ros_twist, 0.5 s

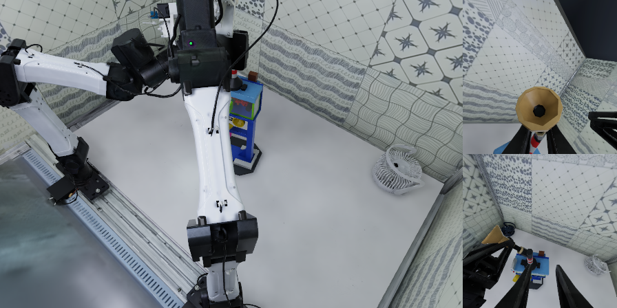R 335 -47 485, 89 29 -36, 34 -93 10, 33. L 368 48 449, 89 -35 30, -46 -70 54, 18. Camera -112 -423 856, 46 40 -79, 66 -75 0

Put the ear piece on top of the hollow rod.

right_twist: {linear: {x: 0.000, y: 0.000, z: 0.000}, angular: {x: 0.00, y: 0.00, z: 0.00}}
right_gripper: {position: 0.035}
left_twist: {linear: {x: 0.003, y: -0.007, z: -0.009}, angular: {x: 0.00, y: 0.00, z: 0.00}}
left_gripper: {position: 0.000}
